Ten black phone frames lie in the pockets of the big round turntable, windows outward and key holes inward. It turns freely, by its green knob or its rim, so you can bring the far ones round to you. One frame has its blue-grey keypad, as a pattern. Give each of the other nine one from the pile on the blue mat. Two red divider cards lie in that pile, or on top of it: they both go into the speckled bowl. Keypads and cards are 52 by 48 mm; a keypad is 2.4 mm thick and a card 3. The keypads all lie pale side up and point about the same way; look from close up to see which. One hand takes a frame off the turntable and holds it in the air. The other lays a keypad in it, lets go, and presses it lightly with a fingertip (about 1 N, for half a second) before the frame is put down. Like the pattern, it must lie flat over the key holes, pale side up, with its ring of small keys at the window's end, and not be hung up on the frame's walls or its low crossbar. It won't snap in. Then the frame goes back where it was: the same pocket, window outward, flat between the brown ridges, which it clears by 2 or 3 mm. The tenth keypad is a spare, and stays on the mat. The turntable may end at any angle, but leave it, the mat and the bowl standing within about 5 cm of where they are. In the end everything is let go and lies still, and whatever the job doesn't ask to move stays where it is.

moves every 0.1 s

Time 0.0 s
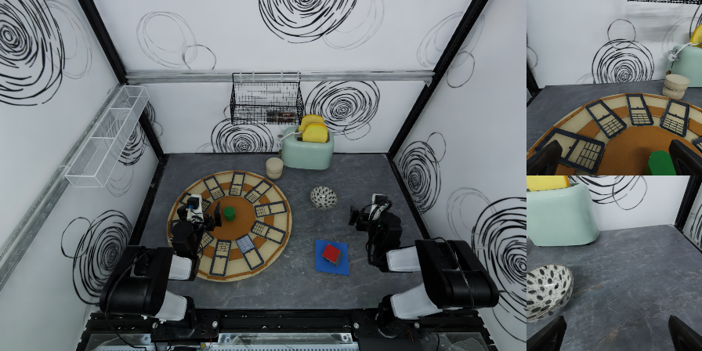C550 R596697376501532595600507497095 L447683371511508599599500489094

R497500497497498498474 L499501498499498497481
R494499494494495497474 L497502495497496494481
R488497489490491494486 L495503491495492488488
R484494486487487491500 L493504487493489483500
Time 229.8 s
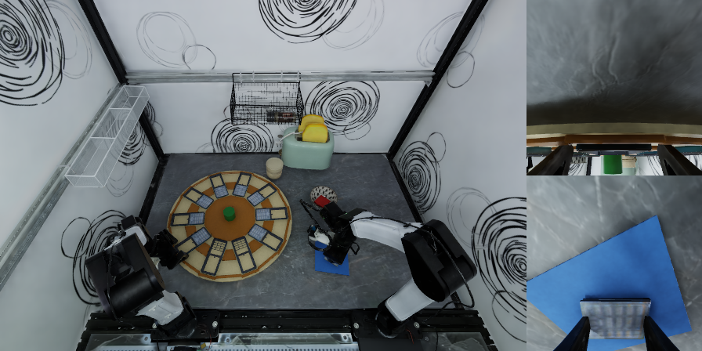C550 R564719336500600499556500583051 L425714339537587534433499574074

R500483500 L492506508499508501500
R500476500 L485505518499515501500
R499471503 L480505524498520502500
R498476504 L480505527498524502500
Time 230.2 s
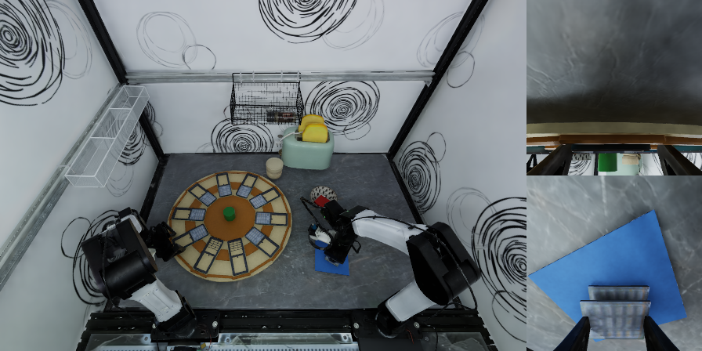C550 R565715336501600498557501583051 L420714347542585531442499581074

R499483503 L481506527498526503500
R500489501 L484506526498528504500
R499491502 L486506527498528504500
R498491504 L487506529498528504500
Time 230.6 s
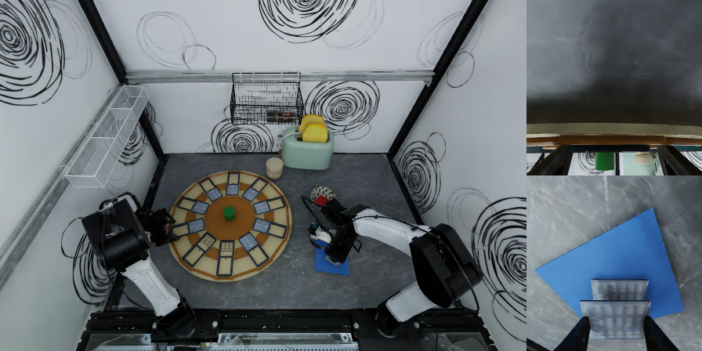C550 R565714335501600497557501582051 L415714359548585521462499592074

R498491504 L488507530498529505500
R498491504 L491507524499525505500
R499494503 L493507517499522505500
R500497502 L496506504498515504500
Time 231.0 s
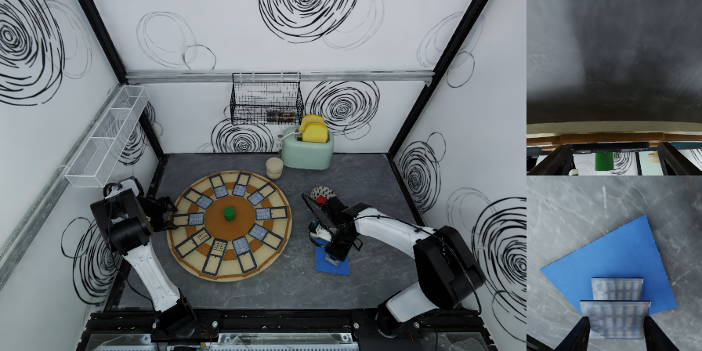C550 R564712336500600499557500583051 L413714370551585513481496598074

L496506496496511504500
L504493493496507504500
L511480494496506504500
L513476495497505503500
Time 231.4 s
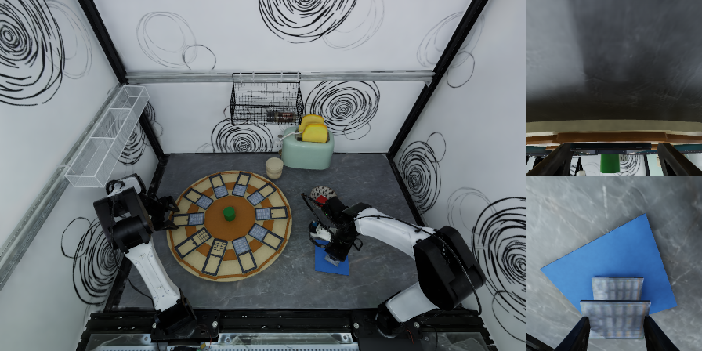C550 R564712336500600499557500583051 L414714369550586507487499599074

L517468498499504502500
L517460500500502503500
L512464495501497503500
L507472489501493502500
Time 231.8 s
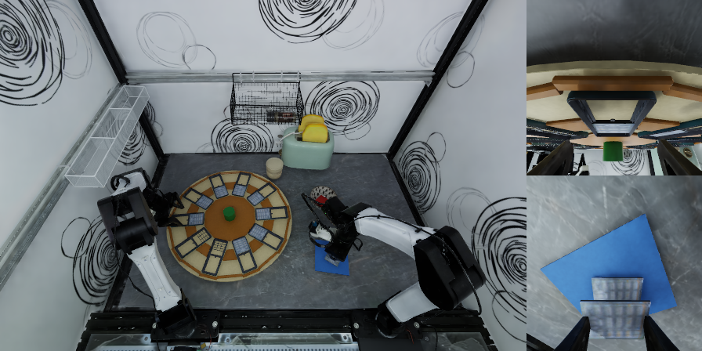C550 R564712336500600499557500583051 L420707369549587506488500599074

L503482475500486502500
L501489468500481501500
L497490465501477501500
L494488469503476502500
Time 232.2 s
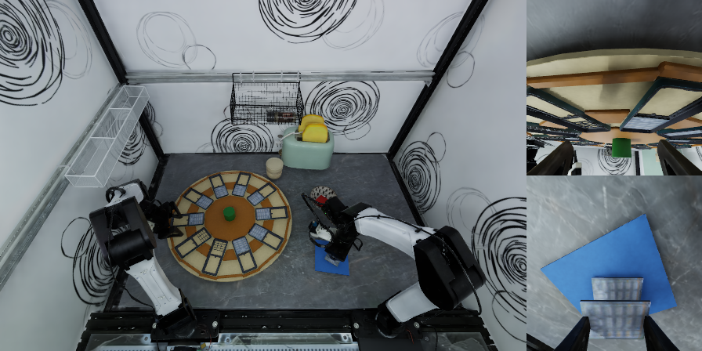C550 R564712336500600499556500583051 L422706356548587511471504596074

L495489471504476502500
L498491471504476502500
L498492483503483502500
L500492486503484502500
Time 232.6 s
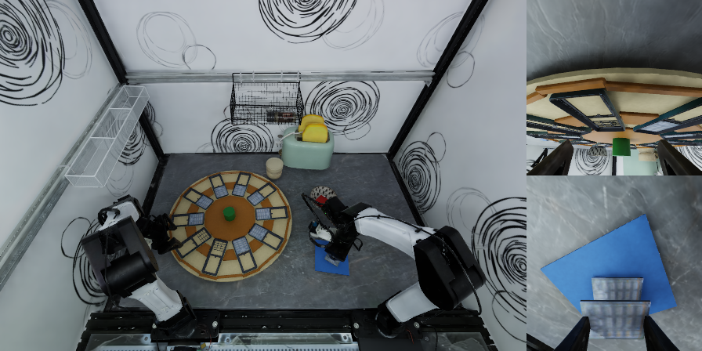C550 R564712336500600499556500583051 L422705346543588521451503587074

L500493488503486502500
L503495482502486501500
L501493486503488501500
L500496493503491501500
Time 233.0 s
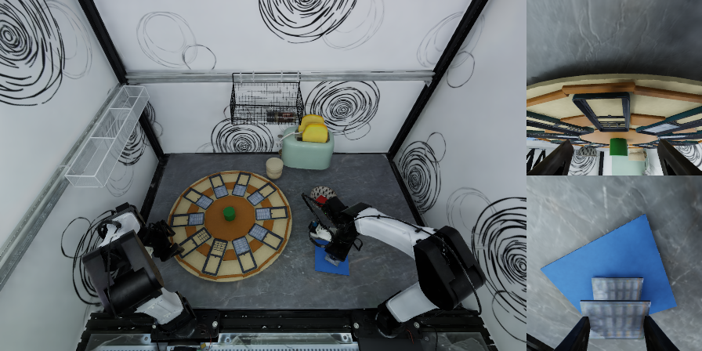C550 R564712336500600499556500583051 L424704340539588527441502580074

L501500496503493501500
L502503497502495501500
L501502498502495501500
L500501499503496501500
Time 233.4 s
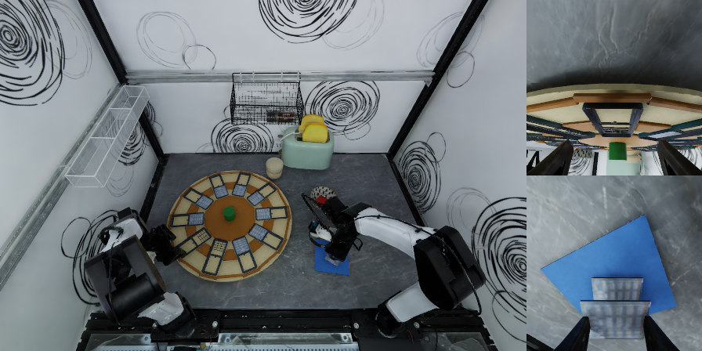C550 R564712336500600499556500583051 L425707338538588528436503577074

L501501500503496501500
L501500499503497501500
L500498501503497501500
L499496502503498502500
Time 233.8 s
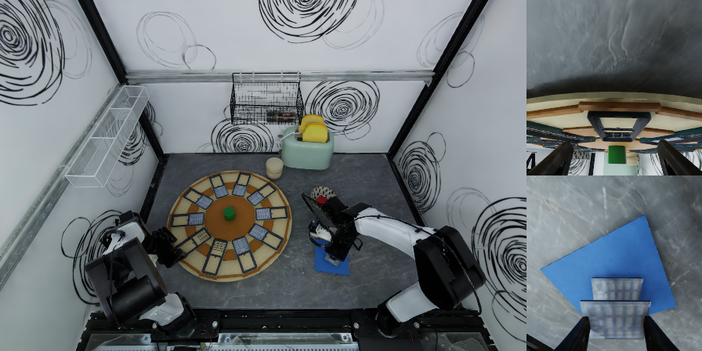C550 R564712336500600500556500583051 L426708337538588530434503575074

L498495503503499502500
L498494503503500501500
L499495502
L499495502
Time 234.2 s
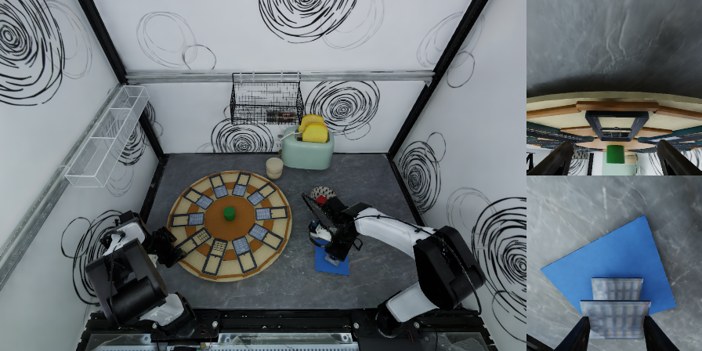C550 R564712336500600499556500583051 L426708338537588531434502575074

L499495502
L499496501
L499497501
hold
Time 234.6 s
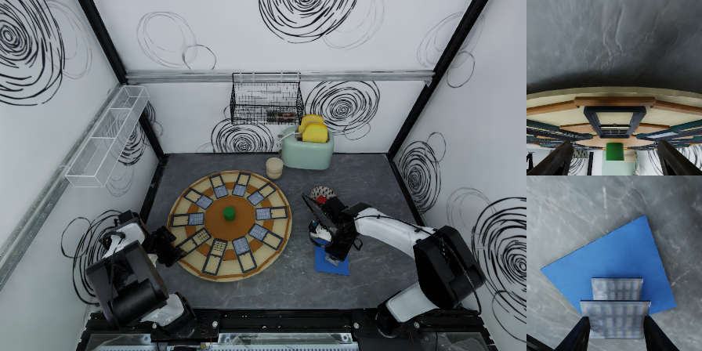C550 R564712336500600499556500583051 L425707338537587532434500575074

hold
hold
L500504500
L500509500
L500509500
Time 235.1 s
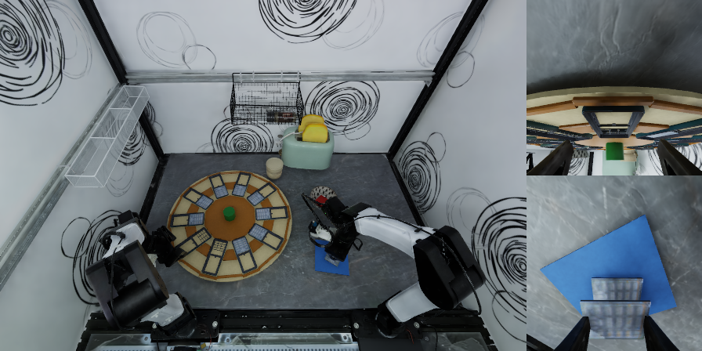C550 R564712336500600499556500583051 L425707338536587533434499575074

L501513499
L501515498
L502516498
L501516498
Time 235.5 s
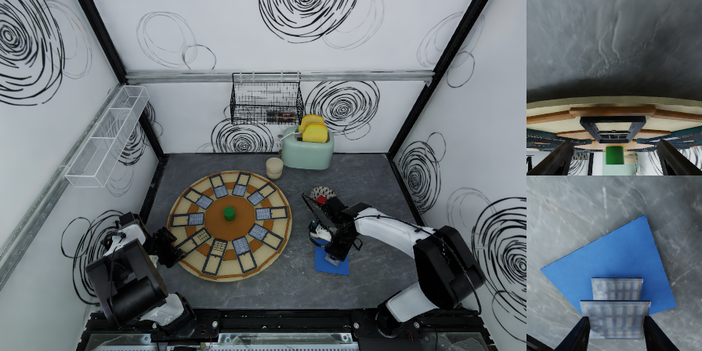C550 R564712336500600499556500583051 L425710338536587533434499575074

L501516499
L501514499
L501511499
L501508499
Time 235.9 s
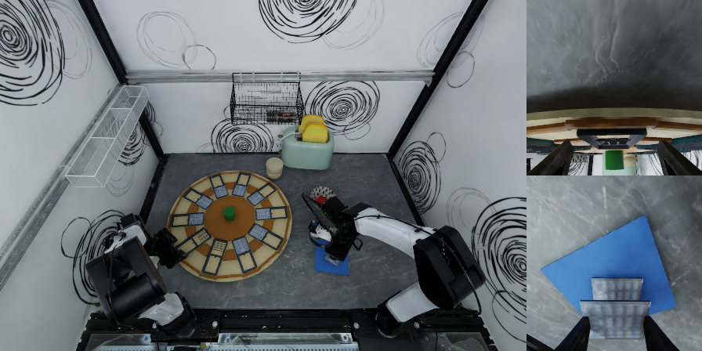C550 R564712336500600499556500583051 L425712339536587533434499575074

L502508498
L502508497
L502506497
L501503499
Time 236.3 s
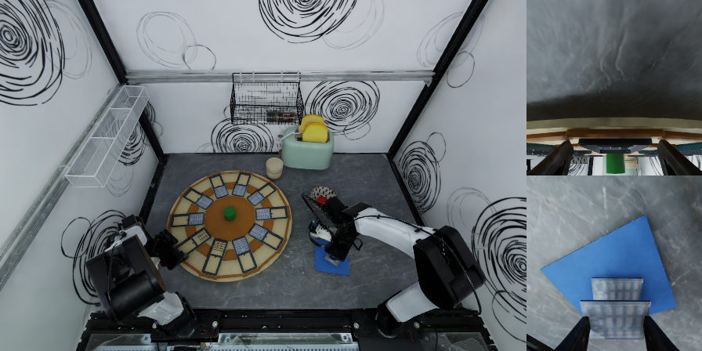C550 R564712336500600499556500583051 L425713338537587532434500575074

hold
hold
R491492500 L501501499500500500470
R483484500 L501501499499499500470
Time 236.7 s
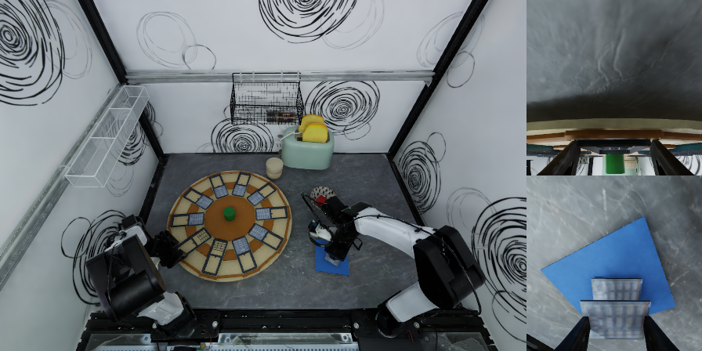C550 R563711337500600500556500583051 L425714338536587533434500575058

R473477499500502500500 L501500499499499500483
R468475495499505499500 L500500500499500500492
R475481491497507498500 L500500500500500500492
R482487490497515497500 L500494500500500500492
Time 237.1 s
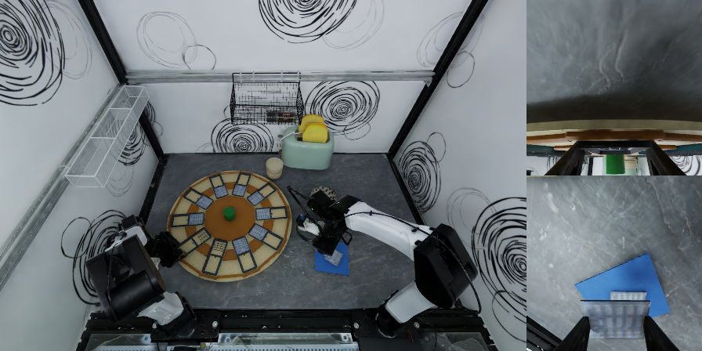C550 R552703338498600503556499583051 L425714338537587533434500575053

R488492490496523497500 L500488500
R488494490497528497500 L501477500
R485495492497530498500 L502466500
R484495493498531498500 L515464501501505501490
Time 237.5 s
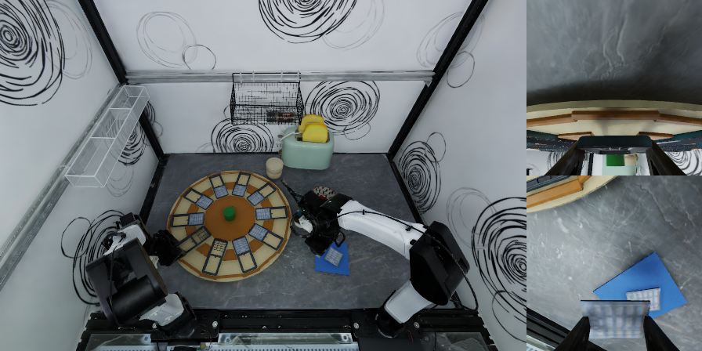C550 R546701336499600501573500569051 L426709338536587533434499575053

R483495494498531499500 L529469499500511501490
R484496494498530499500 L543481496498516500490
R485496494499528499500 L545489495498516500490
R488497494499525498500 L538492497499514500490
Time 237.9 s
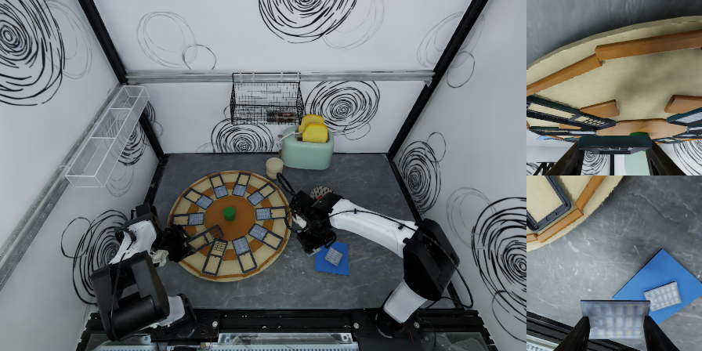C550 R540699336499600501588501548051 L439703338542587526448499586053

R488497495499524498500 L537494498499513501490
R488497495498524499500 L539496497499514501490
R489497495498522499500 L537496497499513501490
R489497495498522499500 L537496497500513501490
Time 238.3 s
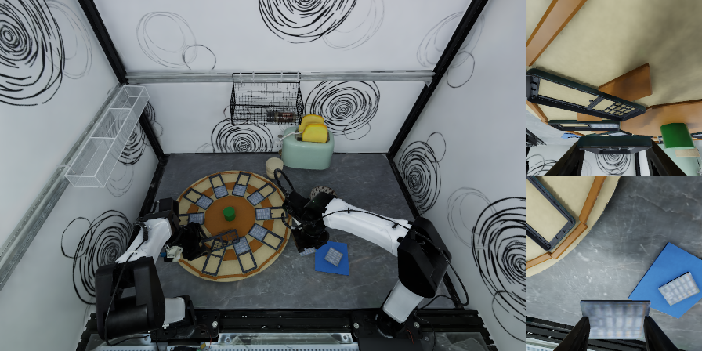C550 R536698335499600501595501530051 L452703337546587516464501593053

R488497494499522499500 L537496499501513502490
R488497494499521499500 L535496501502513502490
R488497494499521499500 L536495504503513502490
R488498495498522498500 L537495506503513501490
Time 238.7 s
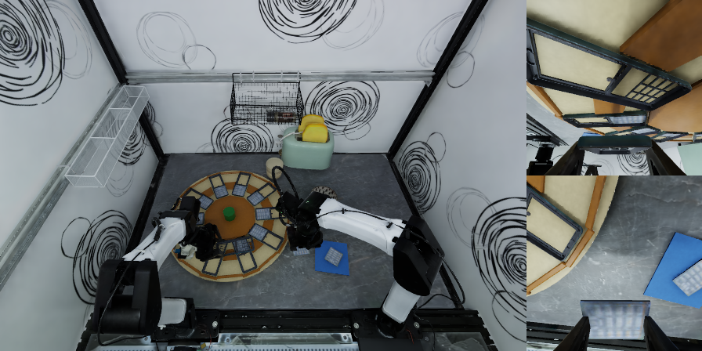C550 R531697335498600501599501512051 L465703335548588507481502598053

R489498496498521498500 L535494508503513501490
R487499496498521498500 L537494510504513501490
R487499495498521498500 L538493510504513501490
R487499495499519498500 L538493509504513501490
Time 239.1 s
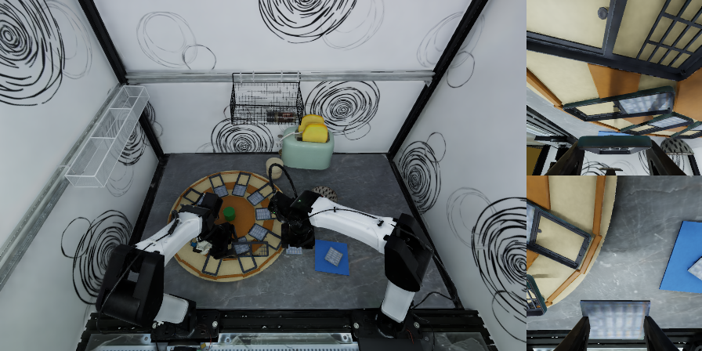C550 R526697335499600500600501494051 L478703335548588499498503600054

R484501496499514498500 L532494509504511500490
R482502498499510498500 L525494509503508500490
R482503499499506498500 L520495509503506500490
R486503499499504498500 L517494508503505500490
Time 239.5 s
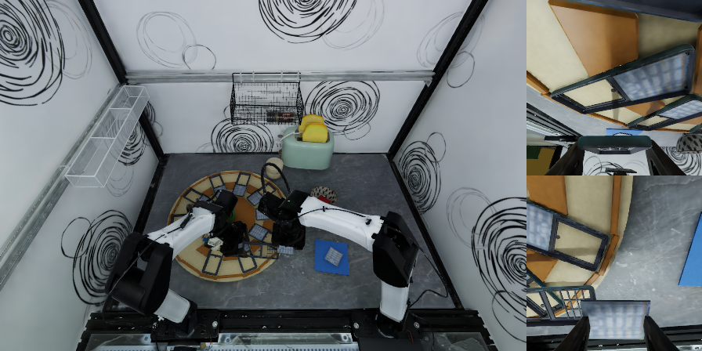C550 R519697335498600500599502487051 L486702335548588494508502600054

R490502498499503498500 L515494507503504500490
R493501497499503498500 L513495507503504500490
R494501497499502498500 L511495508503503500490
R494502497498502498500 L510495507503503500490
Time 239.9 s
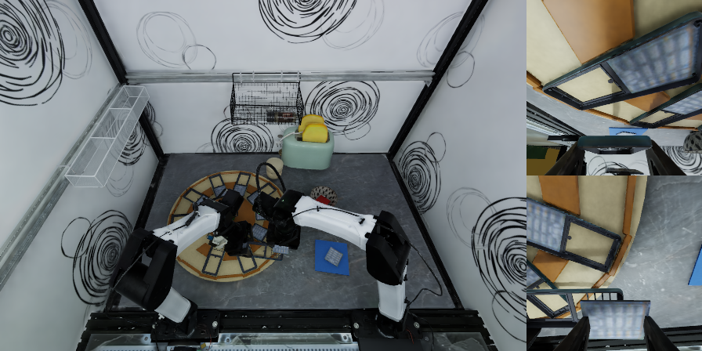C550 R515697336498600500599502486051 L489702335547588492512502599054

R494502497498502497500 L511495507503503500490
R494503497499502497500 L511495507503504500490
R497502496499501498500 L509495507503503500490
R501502495 L505495507503501500490
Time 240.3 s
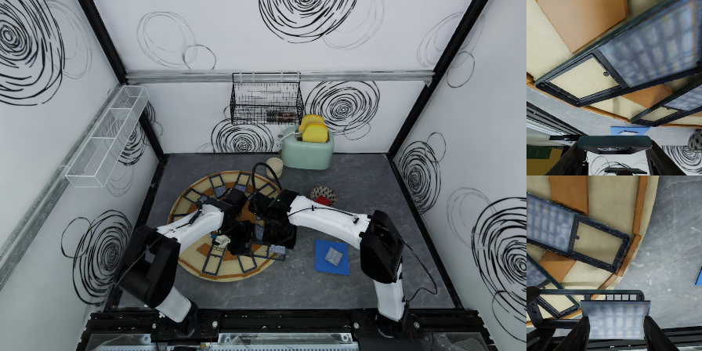C550 R513698336498600500599502485051 L491702335547588491515502599054

R503501496499502498500 L503495506503501500490
R503501496499502498500 L503495506503501500490
R503501496499502498500 L503495506503501500490
R503501497 L503495506503501500490
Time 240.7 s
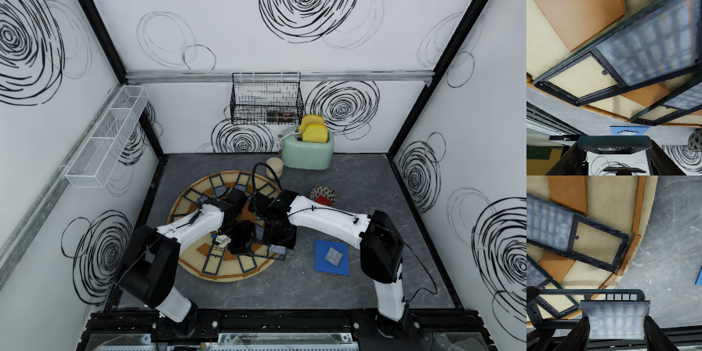C550 R513698336499600500599501485051 L492702336547588492515501599054

R503501497 L503496505
R502501498 L501498503
R501501498
hold
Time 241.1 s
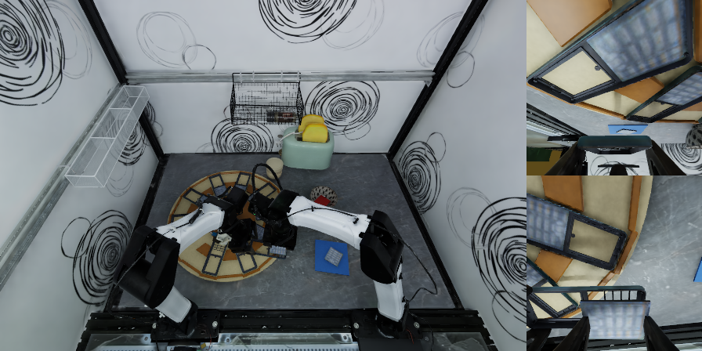C550 R513698335500600499599500484051 L492701337547588493515500599054

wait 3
R500503500
R500504500500499499500
R500506500
R500507499
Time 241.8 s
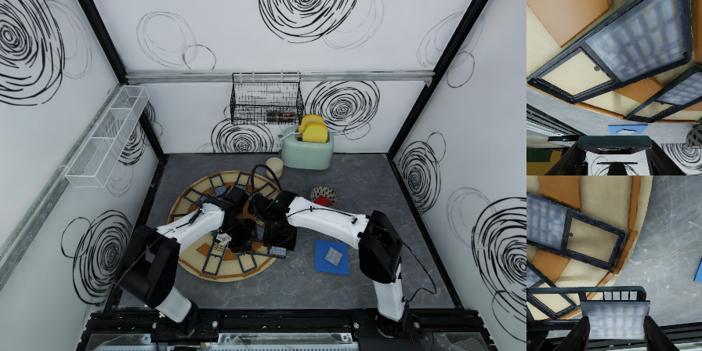C550 R513698335500600499599499484051 L492701337547588493516500599054

R500507499500498500500
R499508499
R500508499
R500507500
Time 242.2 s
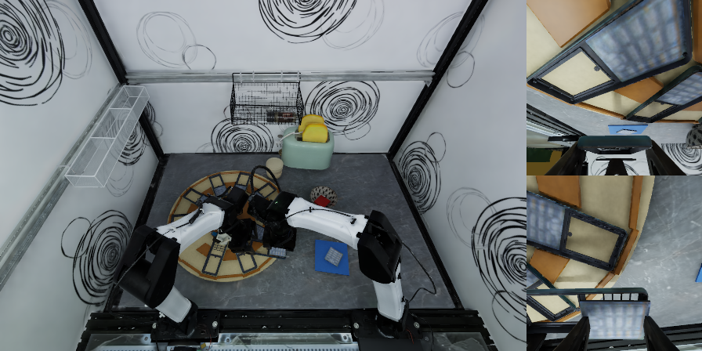C550 R513699334501600499599499484051 L492701337547588493516500599054

R500506500
R500505500
R500505500
R500505500
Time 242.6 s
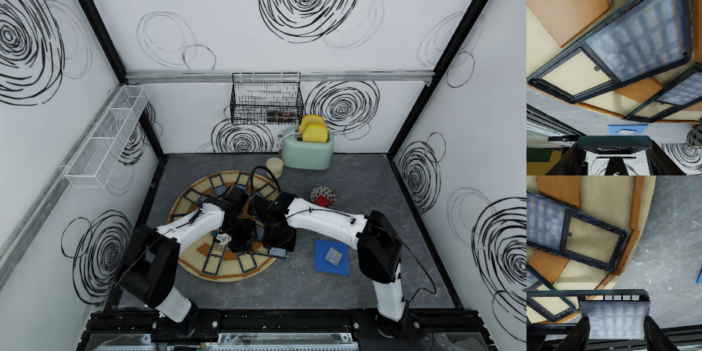C550 R513700334500600499599499484051 L492701337547588493516500599054

R500504500
R500502500
hold
hold
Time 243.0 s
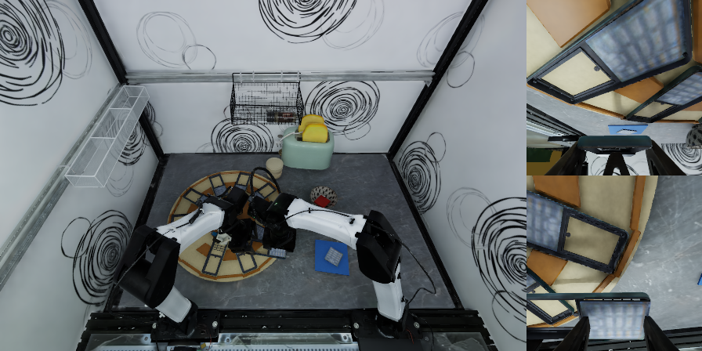C550 R513701334500600499599499485051 L492701337547588493516500599054

hold
hold
R500499500500500500514
R500499500500500500512
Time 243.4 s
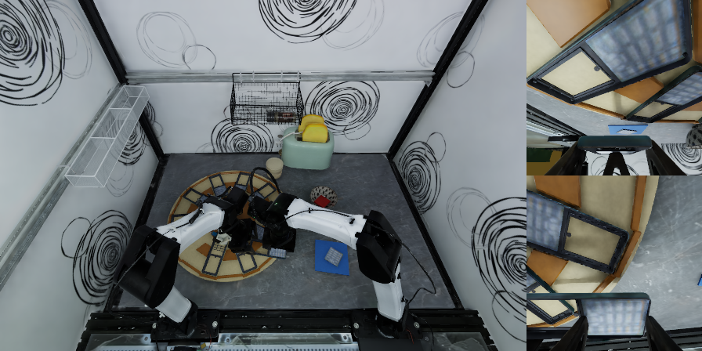C550 R513701334500600499599499485058 L492701337547588493516500599054

R500499500500500500508
R500500500
R500500500
hold
R500491500
R500483500
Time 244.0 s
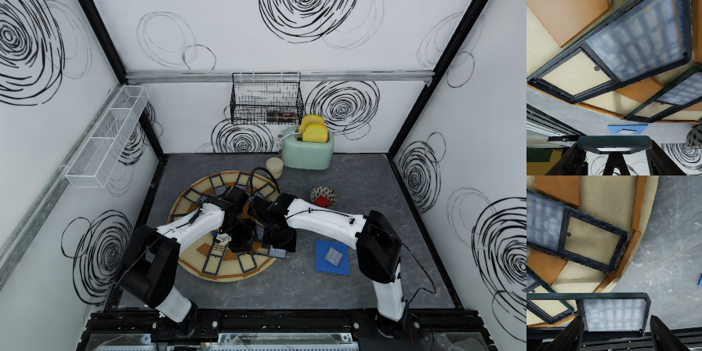C550 R513701334501600499599499485063 L492701337547588493516500599054

R500483500
R499484500
R509490498
R518492497
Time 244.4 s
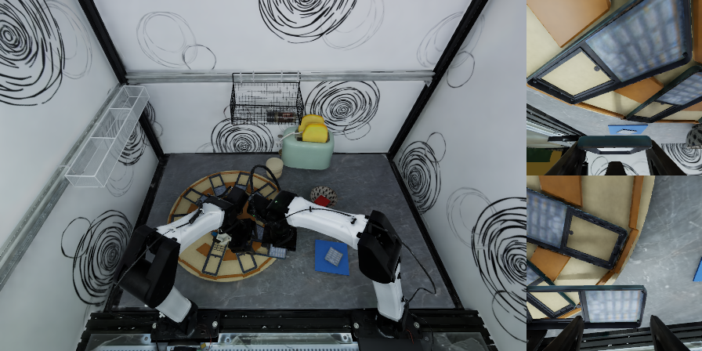C550 R514699334502600498599498486063 L492701337547588493516500599054

R523494496
R522492498
R516490503503501504500
R508494505503501504500
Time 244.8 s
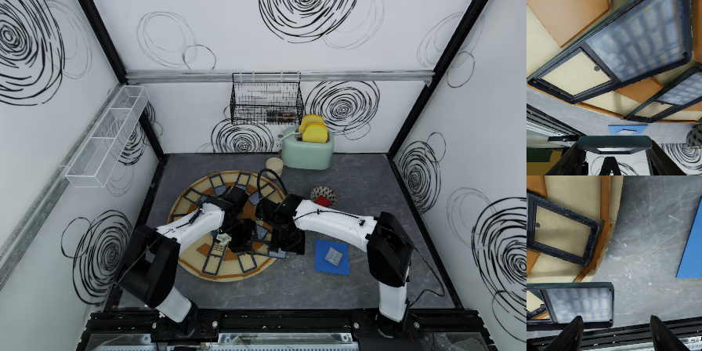C550 R521700331504600496599496487063 L492701337547588493516500599054

R503498505503501504500
R500498505503500504500
R499499505503501504500
R499498506503501504500
